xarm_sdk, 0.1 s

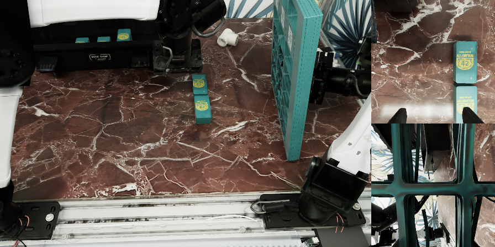R 277 -293 137, 42 89 -17, -10 -14 -98, 50. L 314 -42 121, 41 -1 -91, 1 -100 2, 59. Camera -201 -38 563, 62 -3 -78, -4 -100 1
right.set_servo_cartesian([276.5, -292.9, 136.9, -99.9, 1.5, -25.6])
right.set_gripper_position(466)
left.set_servo_cartesian([314.2, -42.2, 121.2, 178.9, -24.4, 1.2])
left.set_gripper_position(551)

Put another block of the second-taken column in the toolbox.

right.set_servo_cartesian([268.3, -294.8, 122.8, -105.2, -5.1, -20.4])
right.set_gripper_position(68)
left.set_servo_cartesian([301.2, -59.6, 108.4, 180.6, -24.5, 2.3])
left.set_gripper_position(558)
